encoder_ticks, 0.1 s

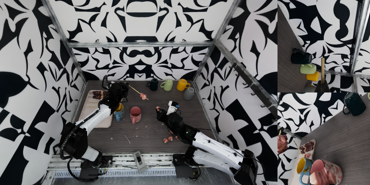R joints 49 52 34 -3 23 55, 262 -103 229, 86 40 -32, 7 -72 -69, 16. L joints -26 87 64 10 -7 -86, 446 105 280, 91 -33 -25, 20 -18 96, 3. Camera -128 41 909, 62 -2 -78, -2 -100 1
2602,2640,2440,2011,2306,2677,16,1753,3033,2773,2158,1969,1074,3

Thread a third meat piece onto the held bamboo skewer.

2646,2691,2384,2308,2391,2694,13,1753,3033,2773,2158,1969,1074,0
